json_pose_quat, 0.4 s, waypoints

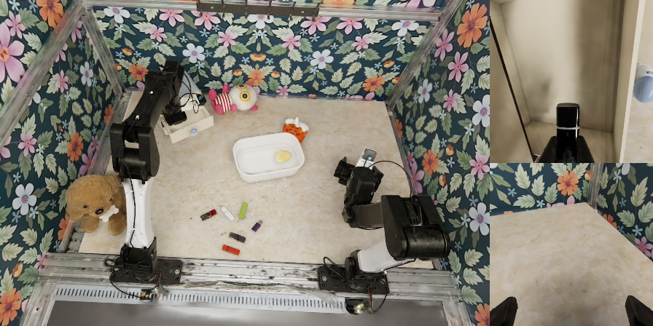R 354 -353 98, 90 -32 -31, -34 -94 1, 92. L 495 286 123, 25 10 -96, -85 -45 -27, 16. Camera -197 30 944, 54 0 -84, 4 -100 2
{"right": {"position": [0.354, -0.353, 0.098], "rotation": [0.104, 0.796, -0.135, 0.580], "gripper": 0.092}, "left": {"position": [0.495, 0.286, 0.123], "rotation": [0.109, -0.848, 0.512, -0.084], "gripper": 0.016}}

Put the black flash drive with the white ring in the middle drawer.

{"left": {"position": [0.506, 0.281, 0.113], "rotation": [0.111, -0.836, 0.524, -0.120], "gripper": 0.001}}
